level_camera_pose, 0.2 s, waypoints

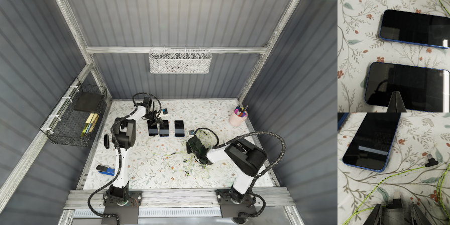R 143 881 446, -19 65 74, 97 0 24, 39. L -58 839 592, 62 78 10, 16 0 -99, 0. Camera 894, 0 77 63, 100 1 0
R536720361481565574597500524039 L486710398562578510516500401000

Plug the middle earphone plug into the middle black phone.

R536720362481565574597500524040
